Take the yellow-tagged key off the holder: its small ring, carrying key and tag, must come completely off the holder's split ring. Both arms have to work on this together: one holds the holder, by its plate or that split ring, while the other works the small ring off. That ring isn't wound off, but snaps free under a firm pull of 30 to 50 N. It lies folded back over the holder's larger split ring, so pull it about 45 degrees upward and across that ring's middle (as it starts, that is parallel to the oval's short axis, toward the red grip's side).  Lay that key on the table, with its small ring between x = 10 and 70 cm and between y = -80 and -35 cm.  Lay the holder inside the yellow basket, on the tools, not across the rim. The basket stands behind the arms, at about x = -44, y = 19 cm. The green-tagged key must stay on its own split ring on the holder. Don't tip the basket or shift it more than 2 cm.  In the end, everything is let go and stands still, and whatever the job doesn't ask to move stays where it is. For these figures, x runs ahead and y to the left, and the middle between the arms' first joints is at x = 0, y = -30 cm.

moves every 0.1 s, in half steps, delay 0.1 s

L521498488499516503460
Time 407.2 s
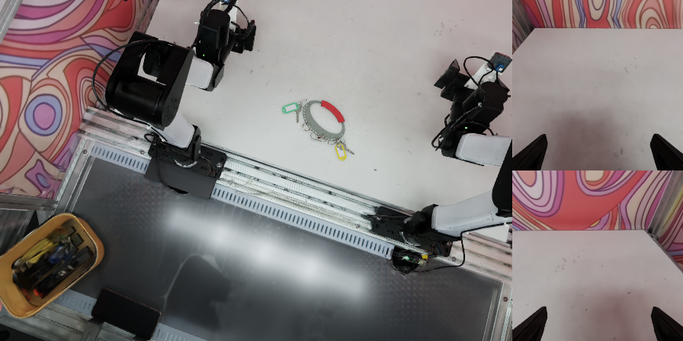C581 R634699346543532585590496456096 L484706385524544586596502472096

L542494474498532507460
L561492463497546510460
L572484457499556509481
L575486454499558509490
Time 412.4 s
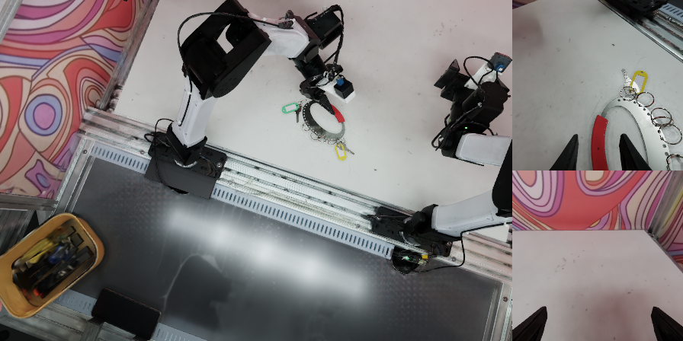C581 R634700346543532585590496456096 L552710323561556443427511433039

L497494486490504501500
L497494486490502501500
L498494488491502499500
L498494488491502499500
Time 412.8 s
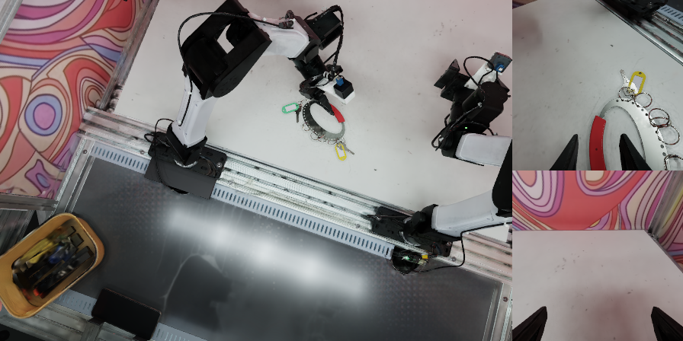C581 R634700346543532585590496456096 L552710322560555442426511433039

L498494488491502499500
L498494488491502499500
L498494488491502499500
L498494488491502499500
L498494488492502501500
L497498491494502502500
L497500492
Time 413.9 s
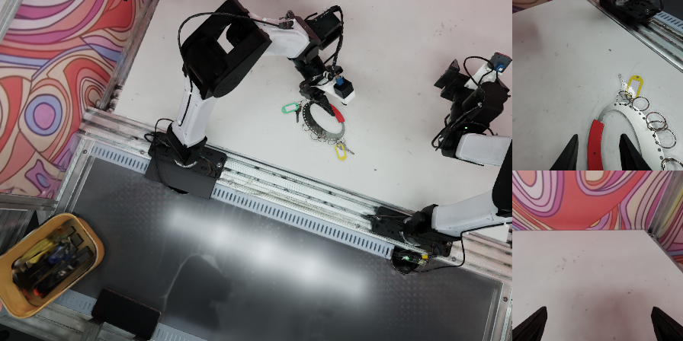C581 R634700346543532585590496456096 L552709321560553441426510433039

hold
hold
hold
hold
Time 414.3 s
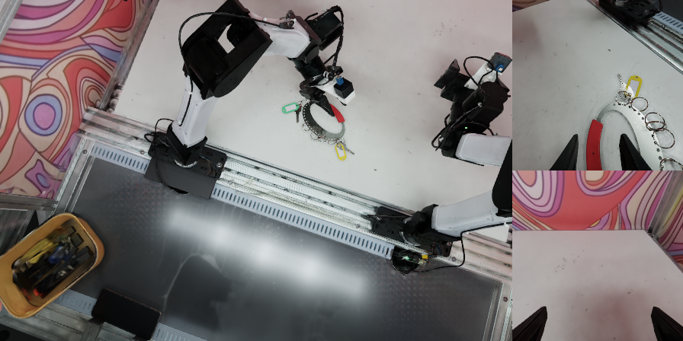C581 R634700346543532585590496456096 L552709321560553440426509433039

hold
hold
L506518498497500503500
L508536499494502506500
L508534499494502506500
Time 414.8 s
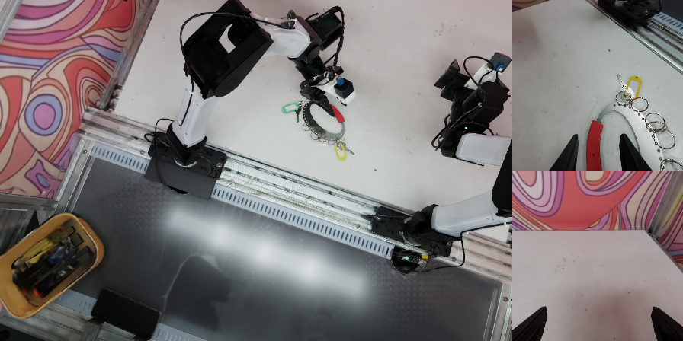C581 R634700346543532585590496456096 L552710321559553439425508434039

L507534502496500506500
L506524500497500503500
L509522501497502503500
L509522501
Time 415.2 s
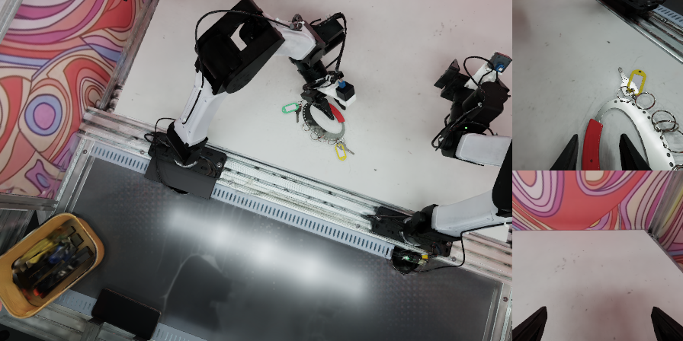C581 R634700346543532585590496456096 L553716321557553437425503434039

L505518502497500503500
L502516499
L500514500497500503500
L502514499
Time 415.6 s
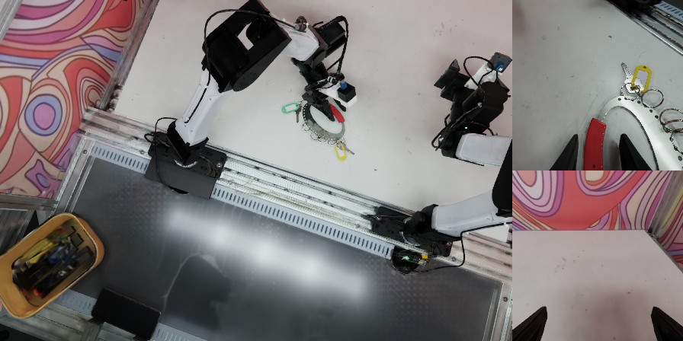C581 R634700346543532585590496456096 L554719321555553436424500435039

L503516501497500503500
L500512500
L500508500
L496506499
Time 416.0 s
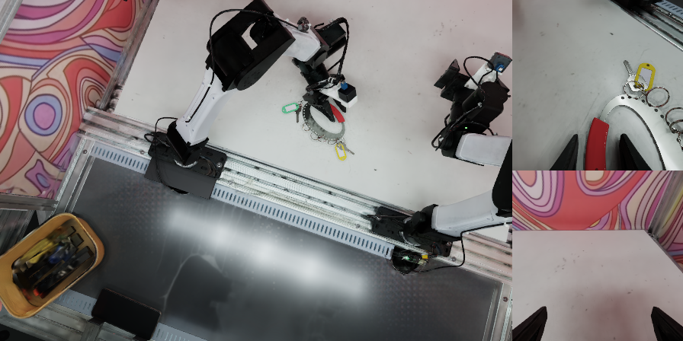C581 R634700346543532585590496456096 L555721321555553435424499435039

L496506499
L496506499
L496506499
L496506499
L496506499
L496506499
L496506499
L496506499
L496506499
L496506499
L496506499
L496506499
L496506499
L496506499
L496506499
L496506499
L496504499
L497504499
L497504499
L497504499
L497504499
L496504499
L496504499
L496504499501498504462
L497504499501500504462
L497504499501500504482
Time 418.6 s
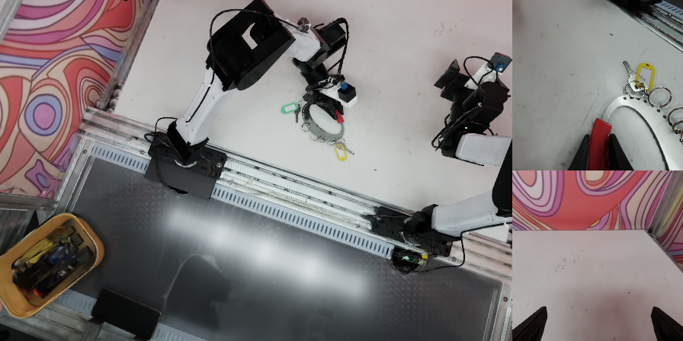C581 R634700346543532585590496456096 L555721321555552435424499435019

L498504501501500504482
L498504501501498504482
L498504501
L498504501
L498504501
L498504501
L498504501
L498504501
L498504501
L498504501
R470496498498488501460 L489490504512494504490
R440490498498476501460 L480474509523490505490
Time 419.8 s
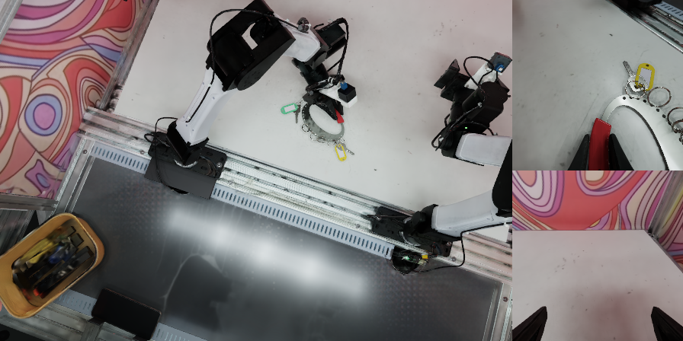C581 R634700346542532585590496456087 L554721321555552435424499435019

R425488497498470501460 L477466513527488505490
R412480497500464500460 L481452524537486504490
R409482494497462499468 L490438531540484499490
R414488492496464499487 L496434531540484494490
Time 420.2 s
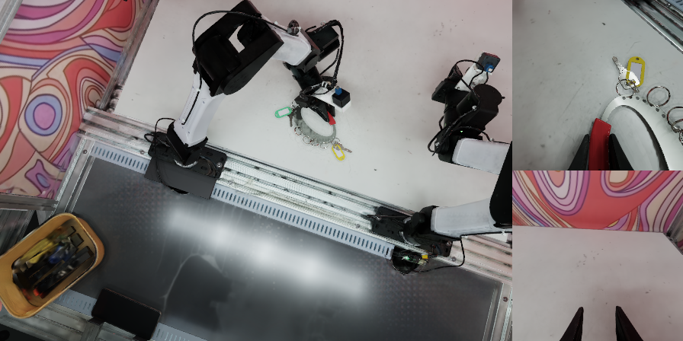C581 R624698345530532590595497469023 L548720319554561442428498431019

R409490490496462499500 L499426532540484492490
R406492487496462499500 L501426532542484492490
R412496485494464500500 L499428528537486491490
R409494484494462500500 L496424529537482491490
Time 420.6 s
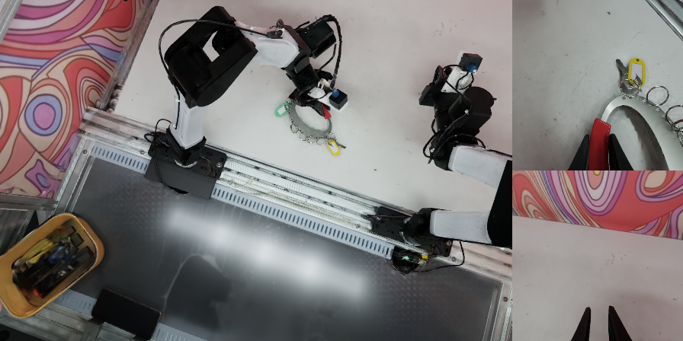C581 R610696344513533593599496487016 L544714322555571457432508427019

R409494482496462499500 L491422533535480492490
R412498480494464500500 L491426533533480492490
R411502477494462500500 L487426534529474492490
R410500475494462500500 L476430534523470494490
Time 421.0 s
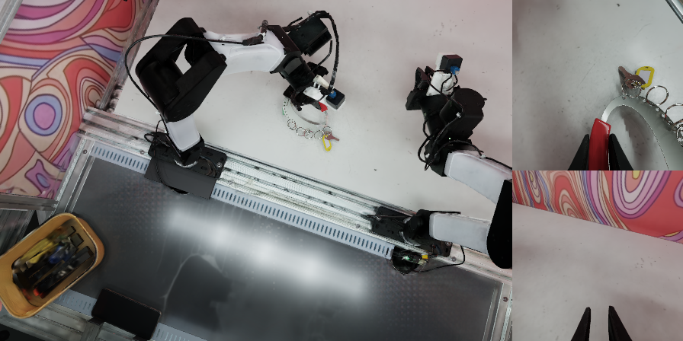C581 R597694342496534594600496505016 L540707325557577472438518423019

R415500475496464499500 L474434533519470493490
R411500472496462499500 L473430537516466492490
R411502470496462499500 L470430541516464492490
R416502468496464499500 L470434541514464493490
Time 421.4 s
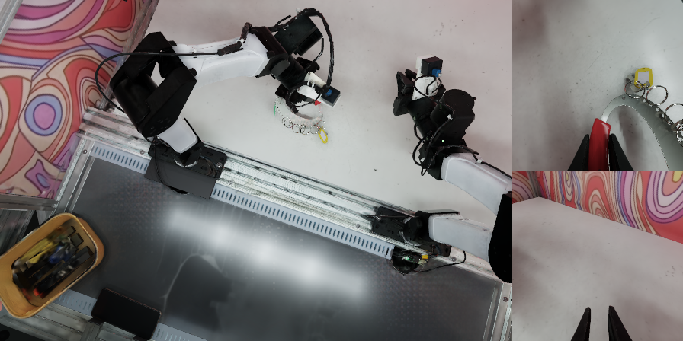C581 R584693340479536591597496524016 L534702327558580485448522417019

R414502467496464499500 L470432541514464493490
R413502465496462499500 L466432542514462493490
R420502465496464501500 L467436537514464493490
R418500466496462501500 L481446530514474491490
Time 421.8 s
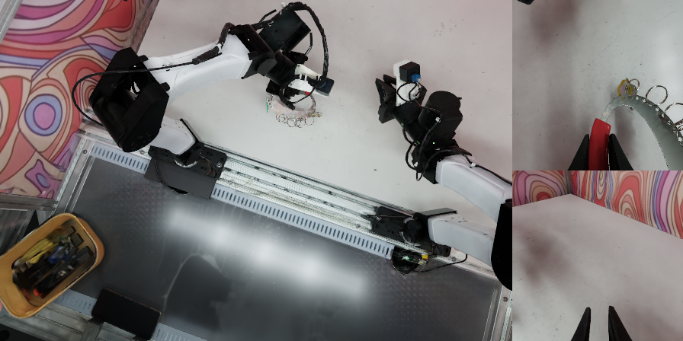C581 R571693335463538585591497541016 L528696330558581497462524411019

R415496465498462501500 L495456523511484490490
R420494465498464501500 L505466520509492490490
R418492466499462503500 L509466518511494490490
R421490469501464502500 L511464519510496488490
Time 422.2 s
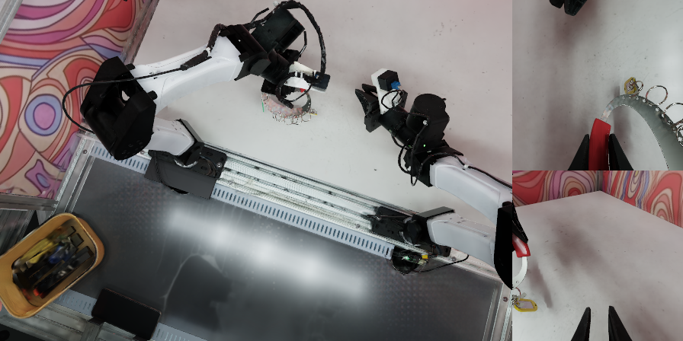C581 R558695330448540576582499557016 L525695331557582502468524408019

R422488473501464502500 L513462519510496488490
R445490482501474502500 L513462519510496486490
R455492486500478500500 L513462519512496485490
R459494485500480500500 L516460520512496485490
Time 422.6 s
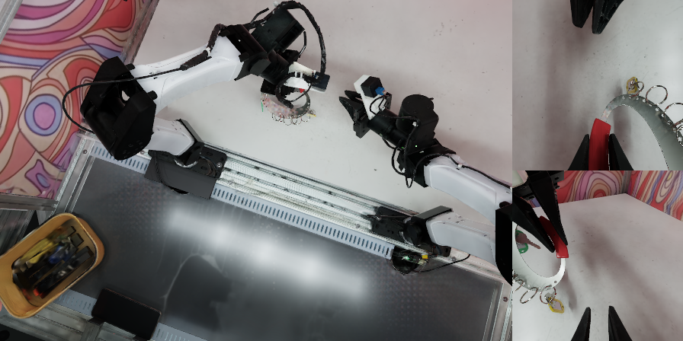C581 R549694325437539567573499569016 L524695331556583502468524408019

R456494484500480500500 L516460520512496485490
R461496486498482501500 L516460520512496485490
R466496489498484501500 L516460520512498485490
R471494491500486500500 L516460520512498485490
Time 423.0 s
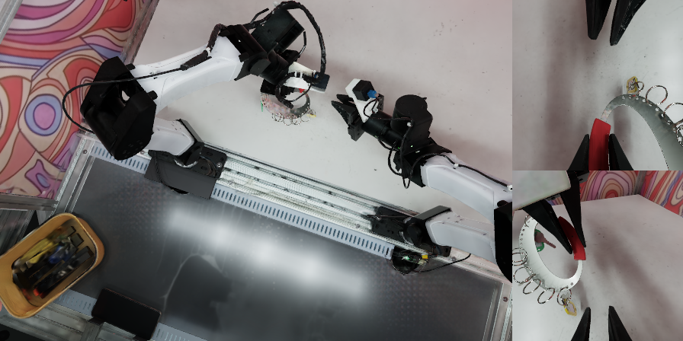C581 R544694323432540562567499574016 L524695331556583502468523408019

R471494491501486502500 L516460520512498485490
R471494491501488502500 L516460520512498485490
R472494493501488502500 L516460520512498485490
R475490496501490502500 L517460517512498485490
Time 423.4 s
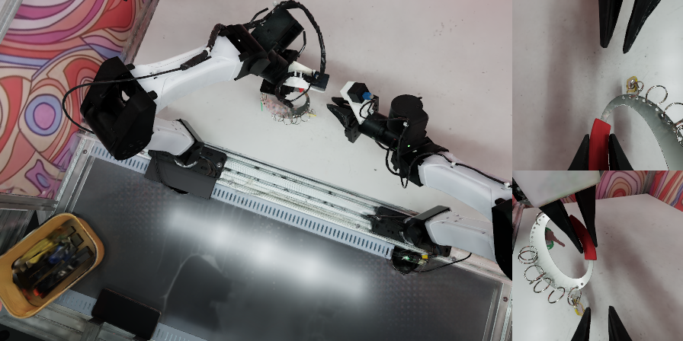C581 R541695321429540558563500577016 L524695332556583502469524408019

R481488500503492501500 L518462515512498487490
R486488503503494501500 L515472512509500490490
R488492502 L514478510506500494490
R488492502 L512480510506500494490
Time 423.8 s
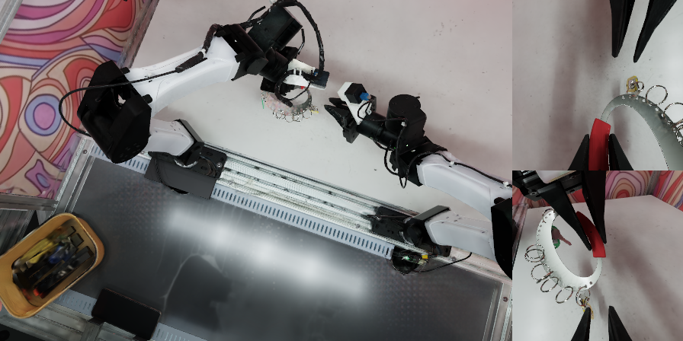C581 R540695321428540557562500578016 L525693333559581505470527408019

R488492502 L512480510506500494490
R490490501 L514480510506500494490
R490490501 L514480510506500494490
R490490501 L512480510506500494490
R490490501 L512480510506500494490
R490492501 L512480510506500494490
R490494501 L514480510506500494490
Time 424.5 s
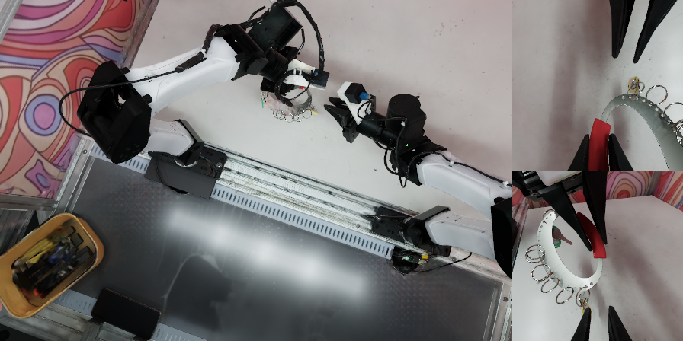C581 R540694321428540557561500579016 L525693333559581505470527408019

R493498498 L512480510506500494490
R495500498 L512482509506500494490
R495500498 L512482509504500494490
R496500499 L511484507504500494490
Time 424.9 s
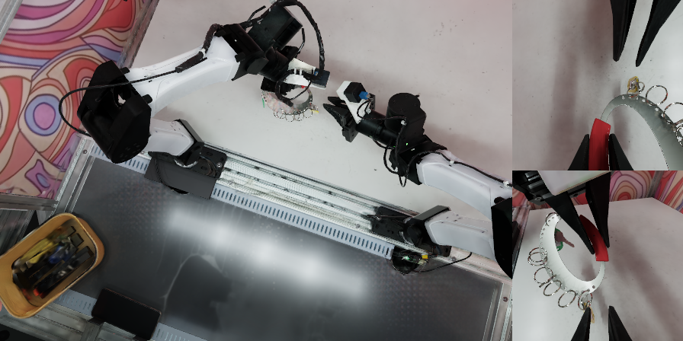C581 R539694321427539556561500579016 L525692333559580505470528409019

R496500499 L509484507504500494490
L509484507504500494490
L509484507504500494490
L509484507504500494490
L509484507504500494490
L508486506
L508488504
L505492502
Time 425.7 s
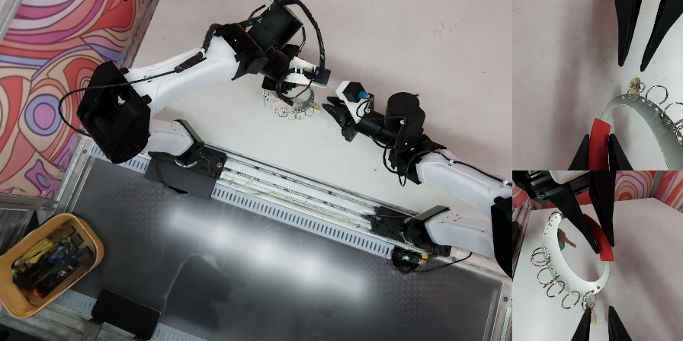C581 R539694321427539556560500580016 L526691334561579506471530409019

L503496501
L503496501
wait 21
R498504501
R497510503497500499500
R498514505496500499500
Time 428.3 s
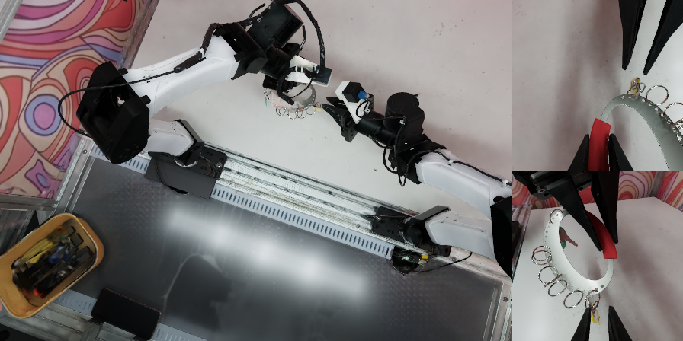C581 R538694321427540555560500580016 L526690334562579507471531409019

R496510508496500499500
R496508506
R496508506497500499500
R496510506
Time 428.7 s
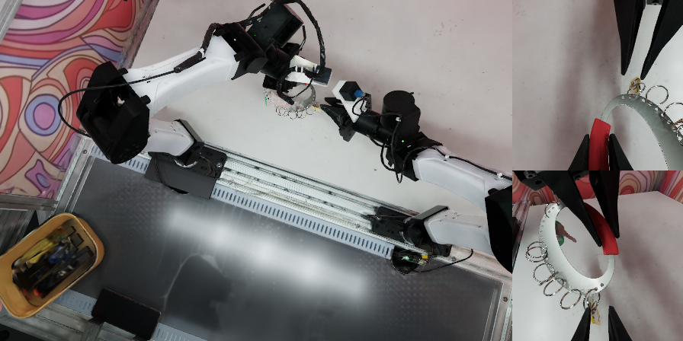C581 R538697321427542554560501580016 L526690334562579507471531409019

R494510506497498499500
R494510506
R494508506497498499500
R493508505
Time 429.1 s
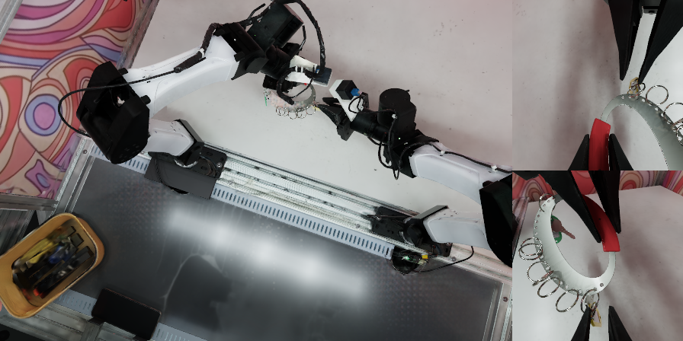C581 R537699322427544553560503580016 L526690334562579507471531409019

R491506505497498499500
R494506502
hold
hold
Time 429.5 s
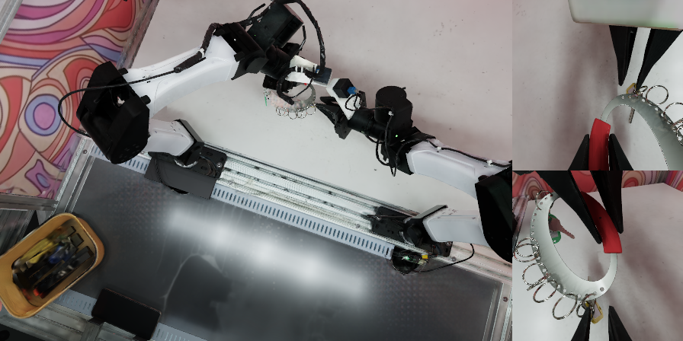C581 R536700323427545552559503581016 L526690334562579507471531409019

hold
hold
R501502497498500501485
R502502499500500500485
hold
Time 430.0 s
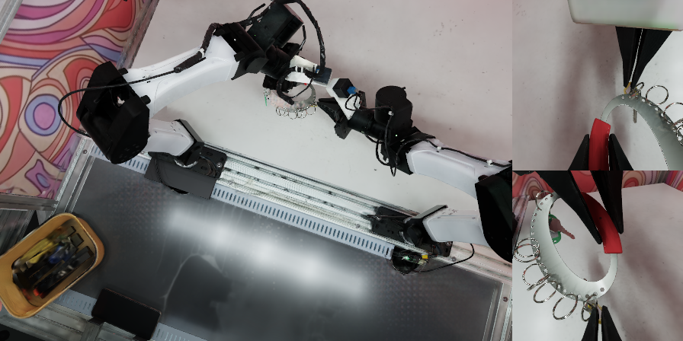C581 R536700323427545551559503581003 L526690334562578507471531409018

hold
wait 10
R504494494502502506499 L487504500495486498490
R510484492506502511499 L477506502492472494490
R513476489509500514499 L465508504488460490490
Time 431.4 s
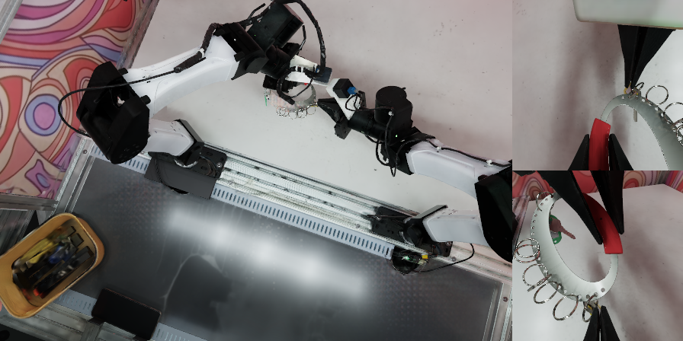C581 R536700323427544552559503581002 L526690334562578507473529408018

R514468486511500517499 L458510507486452486490
R522468486512502521499 L449512518488448483490
R526476482512504521499 L443520525487448488490
R527488486506506517499 L444524528492456494490
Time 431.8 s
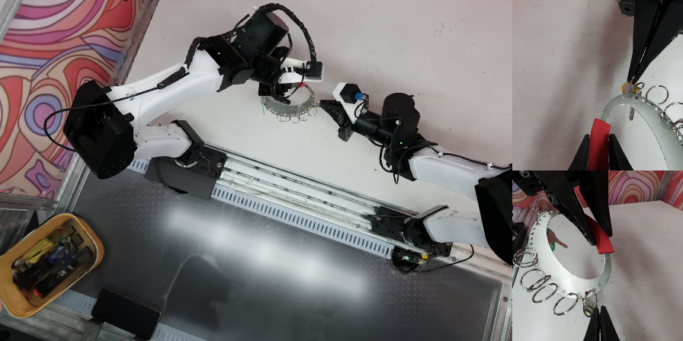C581 R536696321422534553556501583002 L523689332569571511492522403018

R529498485499506509499 L441528538498460505490
R533508486492508503499 L438532548503464514490
R534516483487508500499 L433536551505466520490
R534526482485508499499 L432538552508468523490
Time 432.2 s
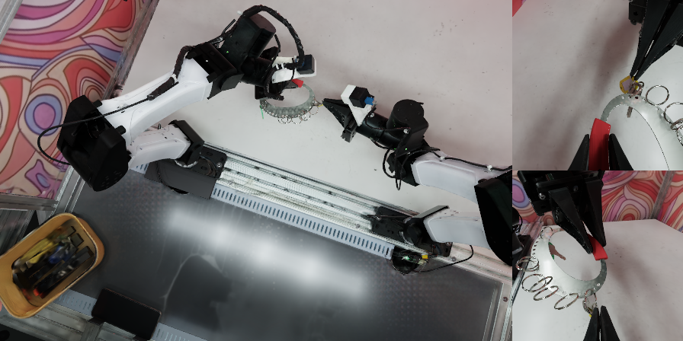C581 R538691320420524555556498583002 L520688332573567513503516401018

R528530484484506497499 L446530534506478517490
R517508489491504499499 L462526512502492512490
R516496490 L467526508501496510490
R515494488 L467526508501498510490
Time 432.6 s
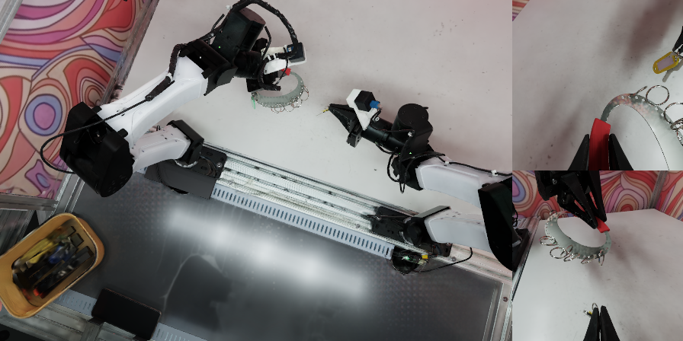C581 R542695318422529555558502581002 L514689339568570524514519403018

R511496490 L475524501501500508490
R507500491 L481522494498502507490
R504500494 L485522488498504507490
R504500494 L487522488498504505490
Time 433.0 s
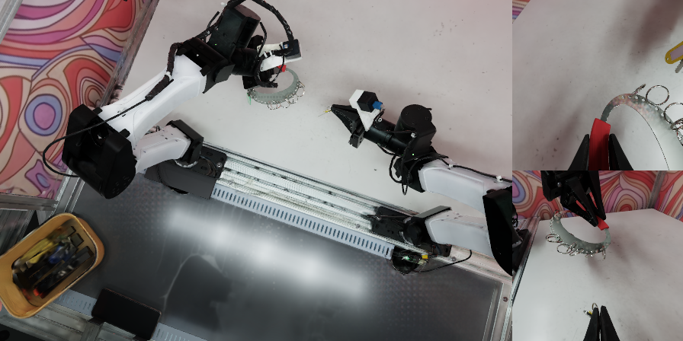C581 R543694318422529556559502581002 L512690341566571526515521403018

R504498494 L490520489
R504498494 L490520489
R504498494 L490520489
R504498494 L490520489
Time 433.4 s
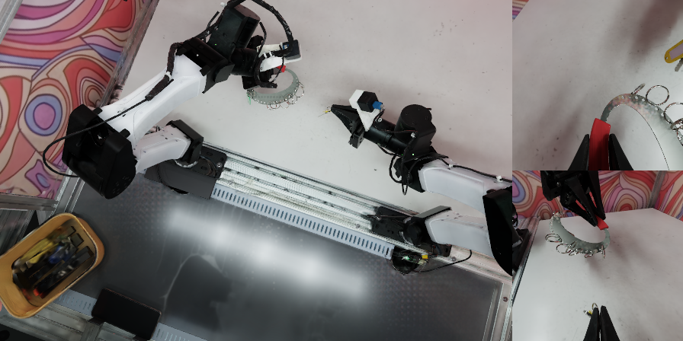C581 R543694318422529556559502581002 L512690341566571525515521403018

R504498494 L488520490
R504498494 L488520490
L490516491
L493512492
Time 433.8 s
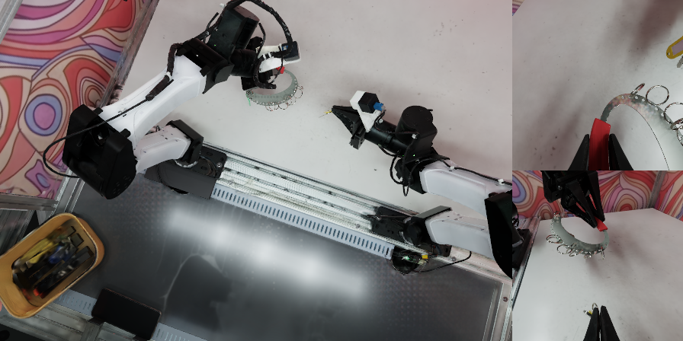C581 R543694317422529556559503581002 L511691341566571525514520403018

L493512492
L493512492
L493510492
L493512492
L493512492
L493512492
L493512492
L493512492
L495510493
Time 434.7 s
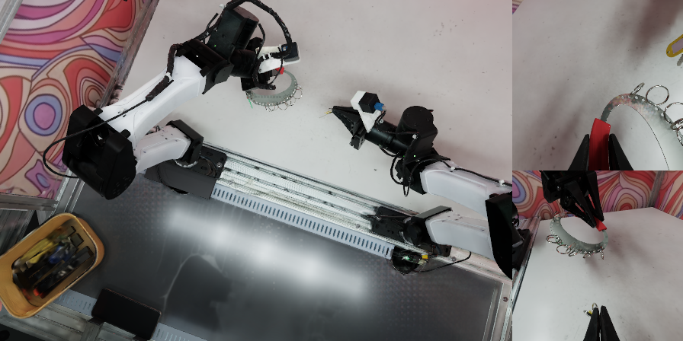C581 R543694317422529556559503581002 L511691340566572524514520403018

L497504497
hold
hold
hold
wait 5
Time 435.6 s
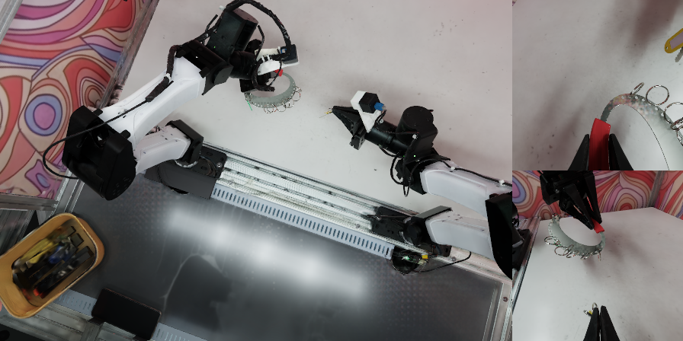C581 R543694317422529556559503581002 L510692340565572524513520403018

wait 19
R527514510497508497499 L482482498498486494490
R553528517495518491499 L464464494496474489490
R553530517494518489499 L463464492496472489490
R556536514493518487499 L455468488492466488490
R564538518494522483499 L450478486486462490490
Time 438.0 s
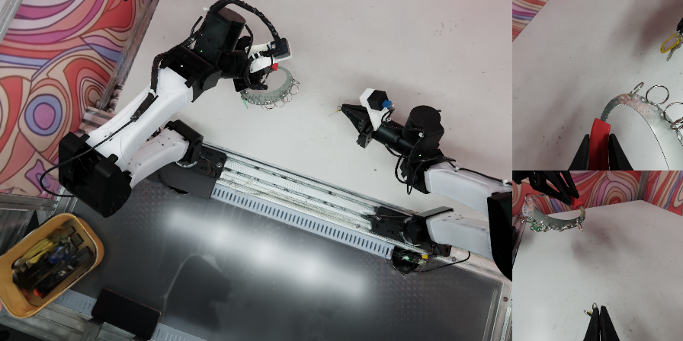C581 R550697319427532561565505576002 L506685339568566532523522405018

R559536515495520485499 L454486491485464493490
R561540516494520483499 L450480492487460492490
R566544519492520484499 L445476494484456491490
R557540516493518486499 L451478500487462494490
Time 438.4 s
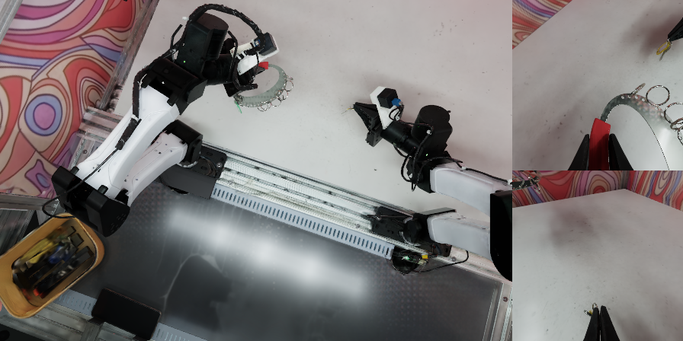C581 R560701322436538567573503568002 L500679337567563540539516409018

R550546510493512487500 L447464500490458489490
R545546507494506489500 L444446499493454486490
R548546508495504493500 L435440498492448484490
R539536509 L431436497490444484490
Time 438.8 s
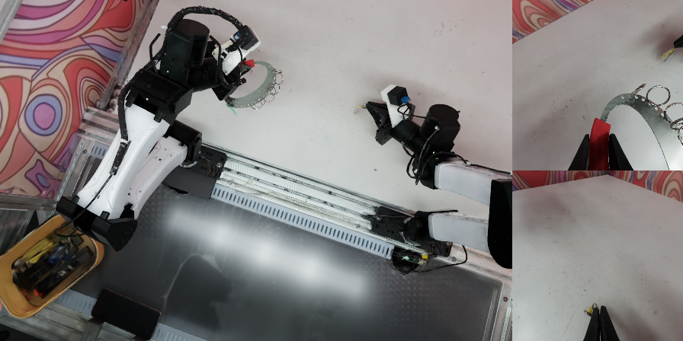C581 R569707324445544571580502560002 L492673336563560550557509418018

R531528510505494496500 L427454497489442487490
R531530510505492496500 L425470497488442491490
R535538509501494496500 L422486496489440498490
R539546507496498495500 L421492499490440501490
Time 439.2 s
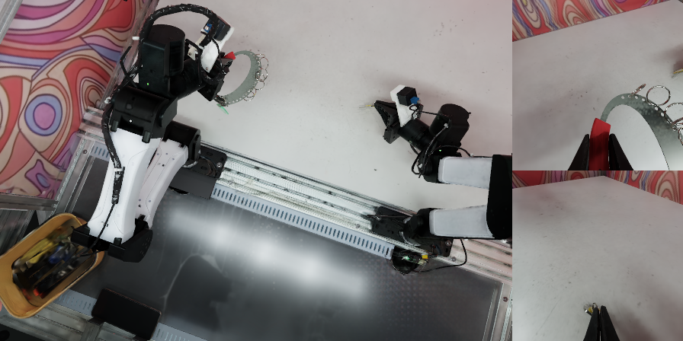C581 R575710327444540572579500561002 L482666335552557563577501436018

R537552504492498494500 L419492499492438503490
R532538508497494497500 L414492503495436504490
R519518512503492497500 L412490504495436504490
R505510507504492499500 L410488503495434504490
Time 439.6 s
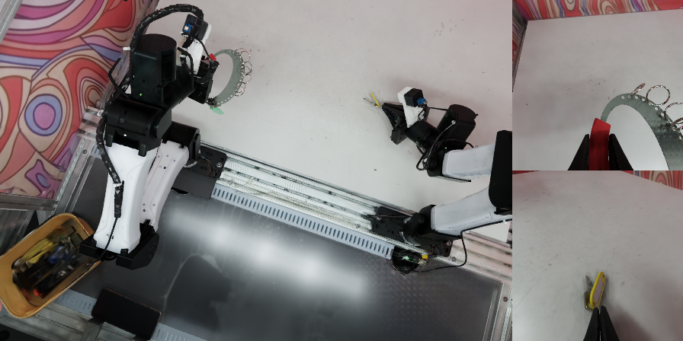C581 R583717327447544572581501559002 L471666333534561572591499458018

R494506502502492499500 L413486499498436505490
R494504502502494499500 L416486496499440504490
R494504502 L415488494501438504490
R494506502 L413488493501438504490
